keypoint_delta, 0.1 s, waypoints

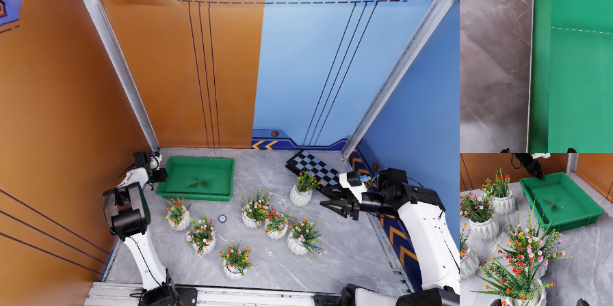R 302 548 315, -87 35 35, 38 1 92, 50. L -358 787 579, 11 82 56, 99 -13 -1, 38. Camera 852, -1 73 68, 100 1 0

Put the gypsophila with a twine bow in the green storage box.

R500499500502500504498499496 L579443456506497502498491514
